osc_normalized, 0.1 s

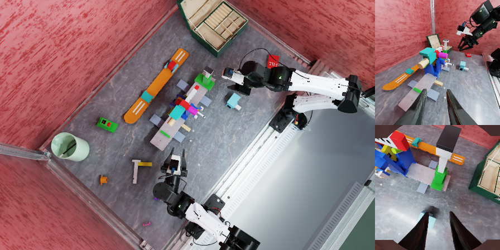R 277 -193 161, 60 20 -78, 43 -90 9, 36. L 256 178 189, 49 -86 -14, -87 -49 0, 34. Camera 149 255 1323, 13 -16 -98, -77 -64 0

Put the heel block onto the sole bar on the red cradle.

[-0.026, -0.035, -0.025, -0.034, 0.039, 0.101, 0.19, 0.000, 0.000, 0.000, 0.000, 0.000, 0.000, 0.24]
